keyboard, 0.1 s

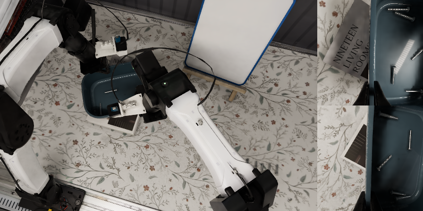R -44 625 201, -33 94 10, -25 -19 95, 7. L -169 627 335, 35 94 -3, 22 -12 -97, 6. Camera 750, 0 95 32, 100 0 0

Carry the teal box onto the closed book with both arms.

R> a3 f5 w4 x7 L> a3 f5 w4 x6
